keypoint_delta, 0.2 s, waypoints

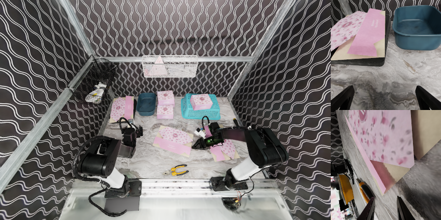R 204 766 285, -78 61 -12, 59 79 16, 31. L -241 733 427, -18 40 90, 98 10 16, 93. Camera 799, 0 78 63, 100 0 0

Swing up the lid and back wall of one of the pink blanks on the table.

R500500500503504501497496500
